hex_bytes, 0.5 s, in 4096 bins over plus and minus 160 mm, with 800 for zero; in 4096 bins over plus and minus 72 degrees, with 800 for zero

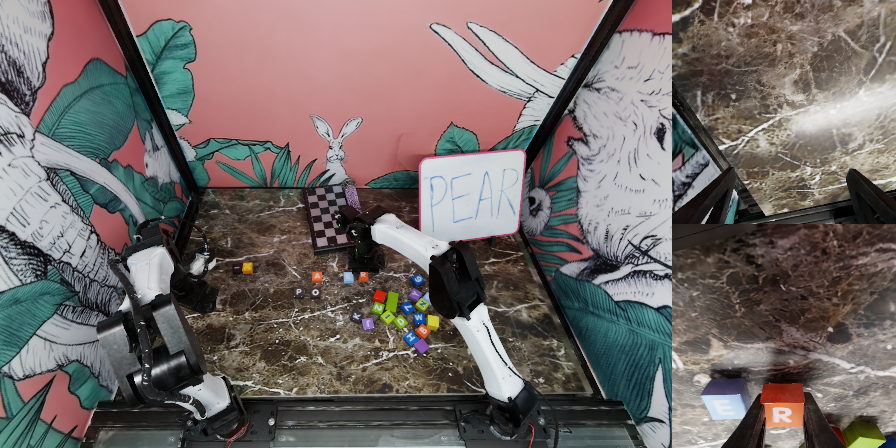R 96 840 500, 1 100 -1, 100 -1 1, 29. L -340 763 369, 3 100 8, 94 0 -34, 92. Camera 863, 1 77 64, 100 -2 0

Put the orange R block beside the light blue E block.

7F87FE7E87FD8037F8955800800800800800800005
